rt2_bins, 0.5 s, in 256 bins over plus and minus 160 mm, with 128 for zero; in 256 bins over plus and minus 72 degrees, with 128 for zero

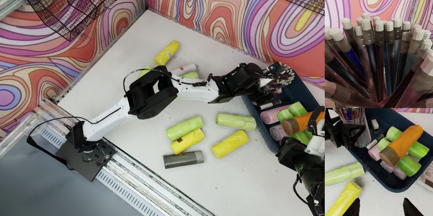R 323 -263 202, 71 6 -71, 9 -100 -1, 55. L 546 -151 114, 73 -61 -31, -64 -77 0, 91. Camera 42 -5 699, 32 22 -92, 55 -84 -1

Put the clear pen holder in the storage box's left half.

0 128 128 128 128 128 128 101 84 164 163 125 125 128 0
